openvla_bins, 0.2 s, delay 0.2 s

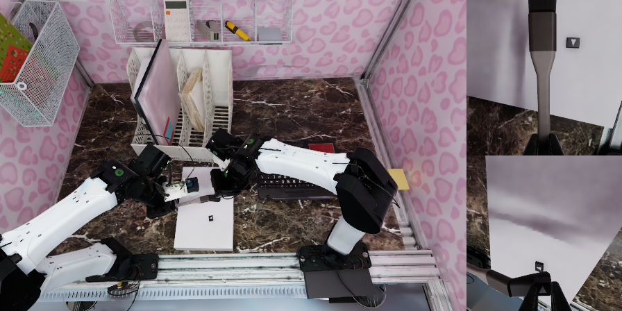R -40 111 815, -39 55 74, 89 2 46, 12. L -168 140 797, 33 40 85, 22 85 -49, 10. Camera 875, -2 -50 -87

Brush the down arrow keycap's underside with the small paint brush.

127 128 127 129 127 129 16 130 135 124 128 128 128 0
